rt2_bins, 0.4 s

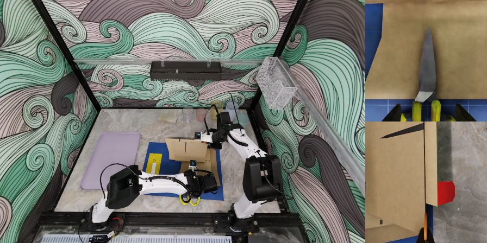R 364 -194 130, 32 40 -86, 95 -6 32, 2. L 172 -105 43, 47 -1 -88, -6 -100 -3, 55. Camera -127 -68 887, 65 1 -76, 1 -100 0

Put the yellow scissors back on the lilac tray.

0 128 128 128 128 128 128 255 128 128 121 128 128 128 110
